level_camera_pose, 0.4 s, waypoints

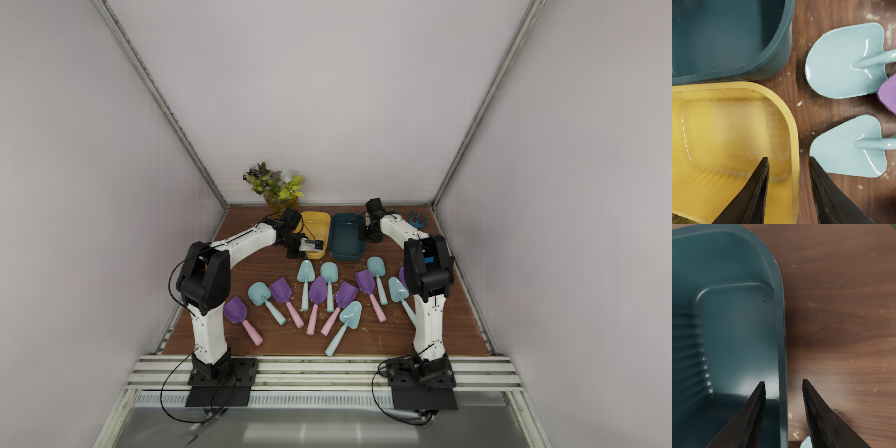R 115 746 535, -19 93 32, 97 23 -8, 42. L -139 736 457, 35 92 17, -9 22 -97, 42. Camera 800, -1 77 64, 100 2 0
R529686384481593532597523492042 L465684364535592517491522403042

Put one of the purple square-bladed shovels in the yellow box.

R532669378483592534598520495042 L464671360533592520505519402043
